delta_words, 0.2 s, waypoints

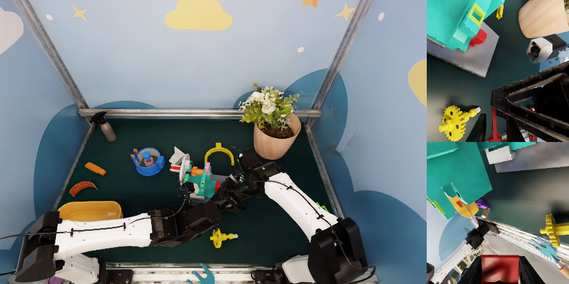R 18 729 326, -72 68 -11, 67 64 -38, 43. L 6 725 303, 45 66 60, 73 -66 18, 24. Camera 898, 0 77 63, 100 0 0

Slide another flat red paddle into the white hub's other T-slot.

R right 0 tipaway 0 close 43 L left 11 up 15 near 16 tipaway 0 open 1
